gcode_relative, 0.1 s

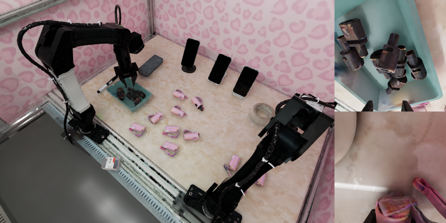R 389 -415 18, 4 1 -100, 1 -100 -1, 31. L 253 252 98, -11 -13 -98, 80 -61 -1, 28. Camera -169 -224 733, 49 31 -81, 53 -84 0

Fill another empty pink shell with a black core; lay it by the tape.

T1 G91 G1 X1.4 Y-0.4 Z1.6 A-0.2 B0.0 C0.1 S0.0
T2 G91 G1 X0.0 Y0.0 Z0.0 A0.0 B0.0 C0.0 S29.5
